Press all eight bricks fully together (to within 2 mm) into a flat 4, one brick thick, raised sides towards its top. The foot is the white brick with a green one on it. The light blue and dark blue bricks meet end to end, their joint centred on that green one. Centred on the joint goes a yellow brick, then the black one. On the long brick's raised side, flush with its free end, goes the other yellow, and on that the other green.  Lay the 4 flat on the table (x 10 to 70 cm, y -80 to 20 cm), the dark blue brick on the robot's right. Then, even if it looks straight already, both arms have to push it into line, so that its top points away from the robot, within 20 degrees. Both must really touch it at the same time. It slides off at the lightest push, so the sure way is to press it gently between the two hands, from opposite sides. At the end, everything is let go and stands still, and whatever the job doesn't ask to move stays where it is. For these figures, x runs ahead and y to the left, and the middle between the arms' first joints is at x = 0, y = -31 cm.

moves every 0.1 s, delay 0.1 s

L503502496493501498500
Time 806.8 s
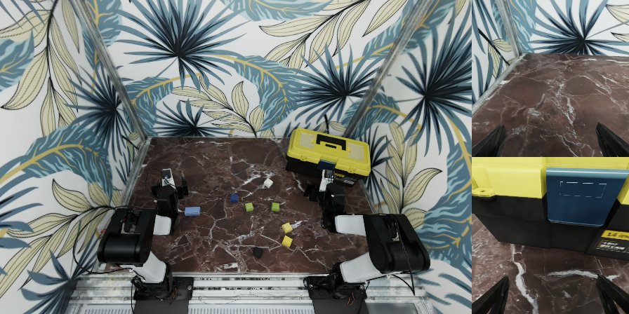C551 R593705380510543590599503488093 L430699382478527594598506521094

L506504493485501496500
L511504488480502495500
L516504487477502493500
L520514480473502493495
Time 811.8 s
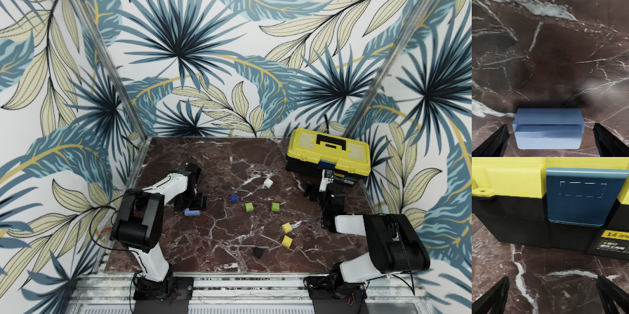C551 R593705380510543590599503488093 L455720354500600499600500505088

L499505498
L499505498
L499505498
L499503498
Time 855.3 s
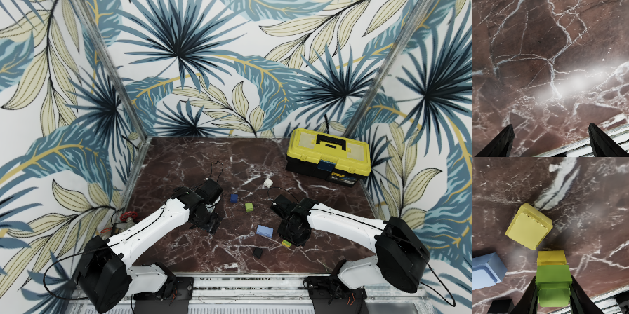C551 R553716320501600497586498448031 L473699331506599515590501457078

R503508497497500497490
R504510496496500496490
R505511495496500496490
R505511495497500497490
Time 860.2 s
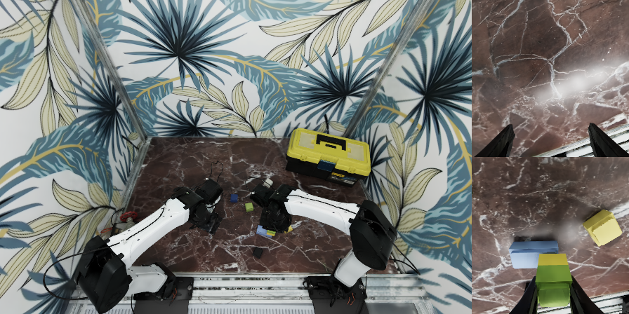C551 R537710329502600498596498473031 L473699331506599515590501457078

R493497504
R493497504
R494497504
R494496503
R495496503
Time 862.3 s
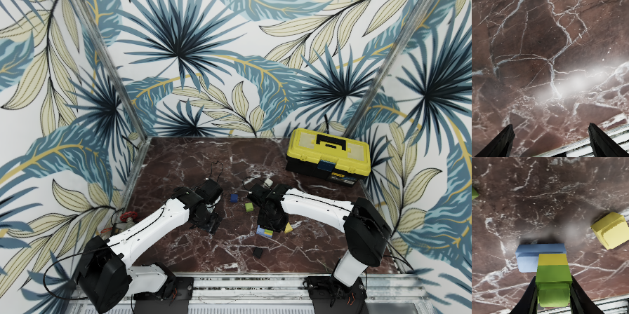C551 R535712330502600498596498473031 L473699331506599515590501457078

R504508497497500497490
R505512496496500496490
R506516496495500495490
R506516496496500495490
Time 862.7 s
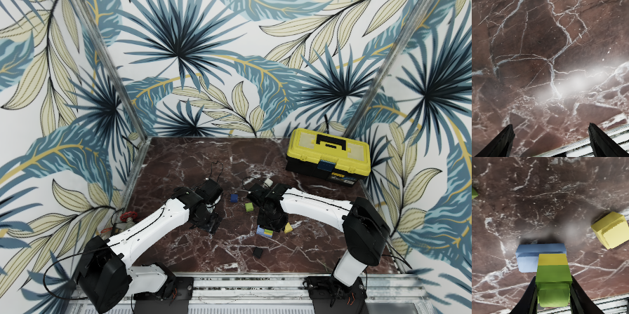C551 R534712330503600497596497473031 L473699331506599515590501457078

R506517495496500495490
R508518494495500495490
R508518494495500495490
R508518494496500495490
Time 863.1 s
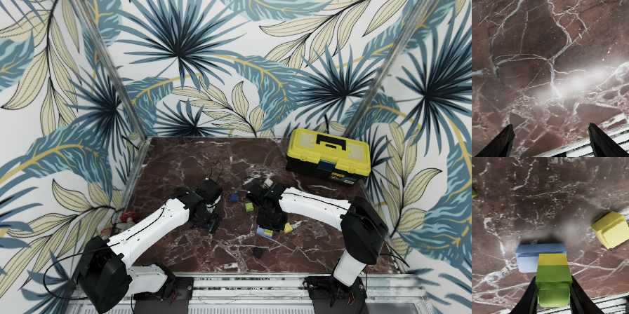C551 R534712330504600496596495473031 L473699331506599515590501457078

R506512495498500497490
R505506497499500499490
R505506497
R505506497
R505506497
R505506497
R505506497
R505506497
R505506497
R505506497
R505506497
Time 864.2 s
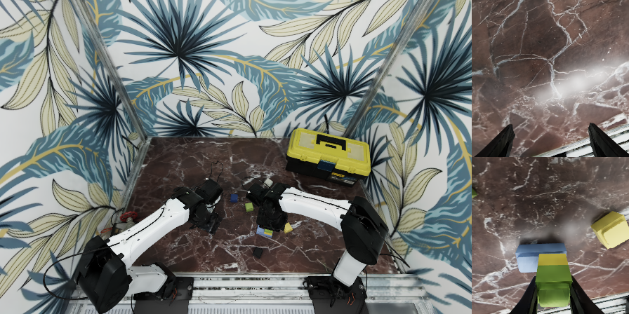C551 R534712330503600497596496473031 L473699331506599515590501457078

R504506497
R505506497
R505506497
R505506497
R504498498501500501490
R502489499503500504490
R502488500503500504490
R500488501503500504490
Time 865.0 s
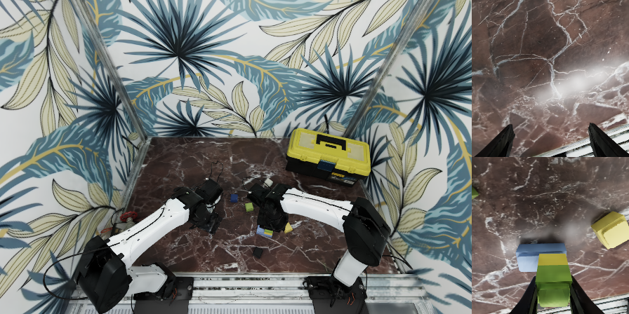C551 R534711330502600498596498473031 L473699331506599515590501457078

R501492500502500502490
R502496499500500501490
R502497499
R502497499
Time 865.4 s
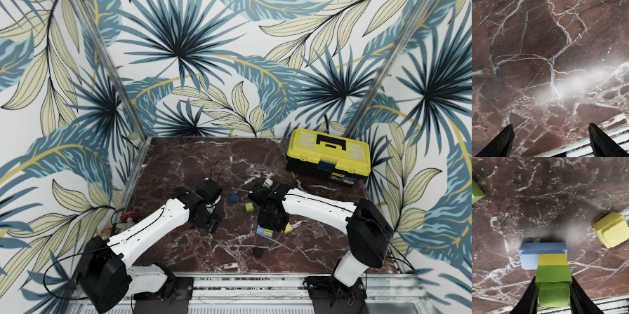C551 R534711330500600499596500473031 L473699331506599515590501457078

R502497499
R502497499
R503497499
R503497499
R503497499
R502496499
R501496499
R501497499
R501498499
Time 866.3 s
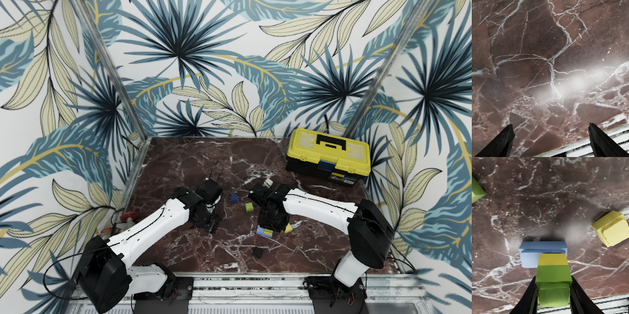C551 R534710330499600499596500473031 L473699331506599515590501457078

hold
hold
hold
hold
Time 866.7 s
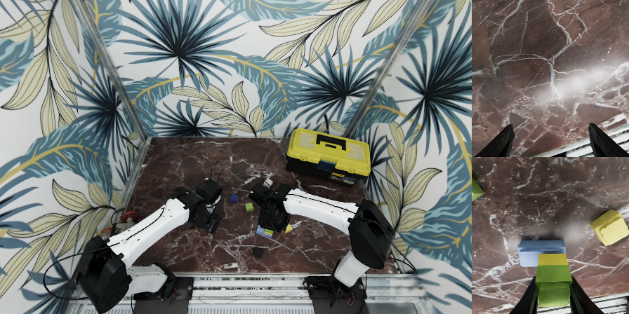C551 R535710329500600499596500473031 L473699331506599515590501457078

hold
R501502502500500499490
R502504502
R501504502
R501504502
R501504502
R501504502
R501504502
R501504502
R501504501
R500503501
R500503501
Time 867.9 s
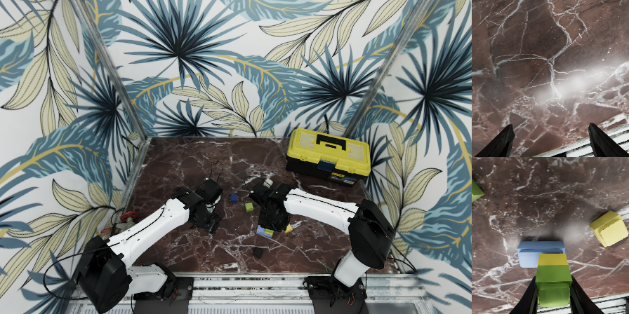C551 R535710330500600499596500473031 L473699331506599515590501457078

R500503501
hold
hold
hold
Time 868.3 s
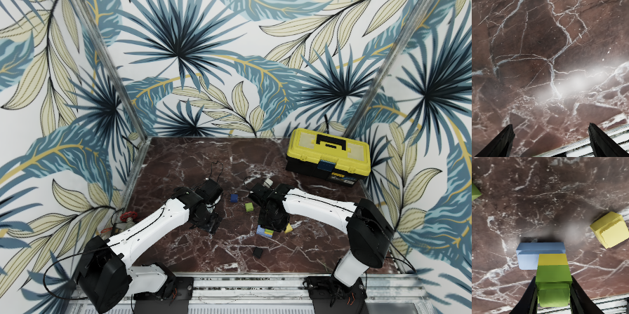C551 R535711330501600499596499473031 L473699331506599515590501457078

hold
hold
R501500499
R501500499500501499490
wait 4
R500499498
R499499497
R500500498
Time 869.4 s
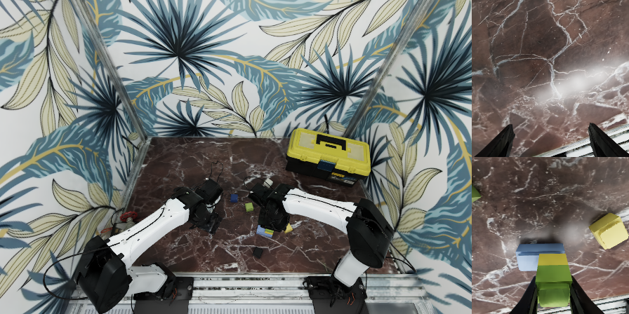C551 R535711330501600499596499473031 L473699331506599515590501457078

R499500498
R499500498
R499499498
R499499498
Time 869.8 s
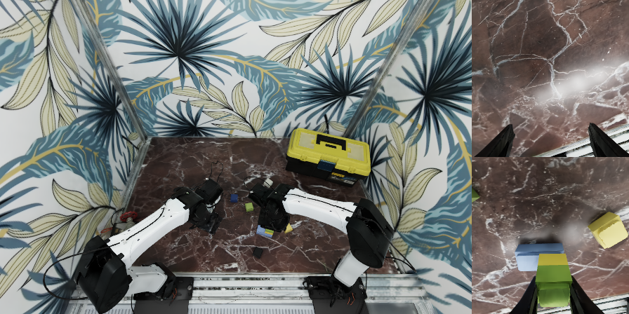C551 R535711330501600499596498472031 L473699331506599515590501457078

R499499498
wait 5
R500499501
R500499502500501501490
hold
hold
hold
hold
R500502501499501500490
R500504500
R500505499498500499490
R500506499
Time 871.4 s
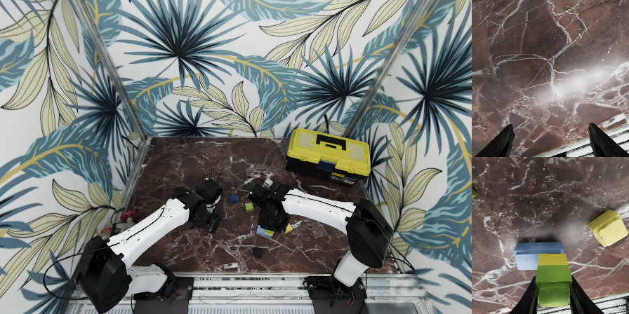C551 R535711329502600498596497472031 L473699331506599515590501457078

R500508499498500498490
R501508499497500498490
R502512498496500497490
R503516498496500496490
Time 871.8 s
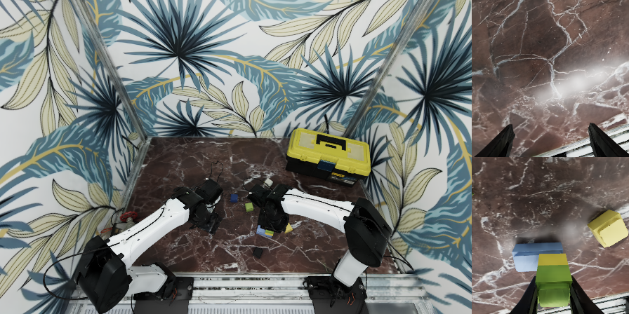C551 R535712329503600497596496472031 L473699331506599515590501457078

R503516497496500496490
R503517497496500496490
R503519497496500496490
R503519497496500496490
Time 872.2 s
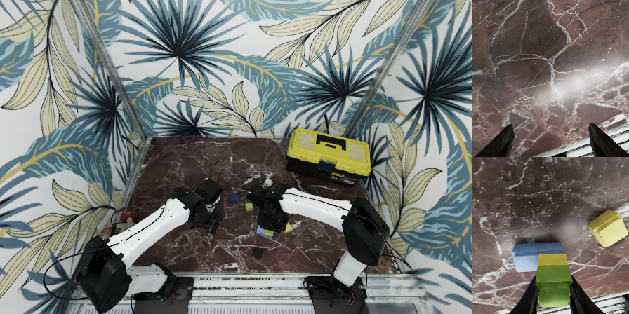C551 R535712329504600496596495472031 L473699331506599515590501457078

R504519497496500496490
R503512497498500499490
R501506498500500501490
R501506498
